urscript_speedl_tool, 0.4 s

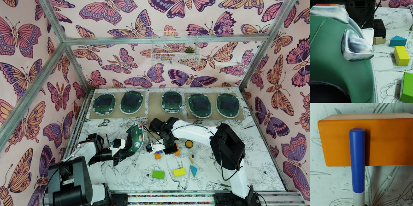R 57 844 358, 1 100 0, -23 1 97, 7. L -126 748 313, 95 23 21, 22 0 -98, 21. Camera 883, -1 77 63, 100 2 0

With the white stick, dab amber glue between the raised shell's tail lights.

speedl(in_tool([-0.043, 0.017, -0.056, -0.05, 0.51, 0.14]), a=5) # right
rq_move(255) # right
speedl(in_tool([0.000, 0.000, 0.000, 0.00, 0.00, 0.00]), a=5) # left
rq_move(255) # left
